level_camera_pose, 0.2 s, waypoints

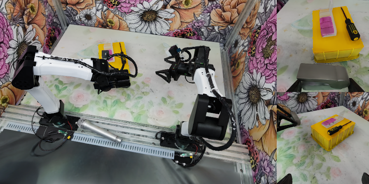R 124 641 577, -82 35 45, 49 1 87, 95. L -144 679 571, -13 57 81, 99 10 9, 65. Camera 852, 1 83 56, 100 -2 0
R531660394418535545549501587095 L464670393487557581599510509065

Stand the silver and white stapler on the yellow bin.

L462665402486540591599503514024
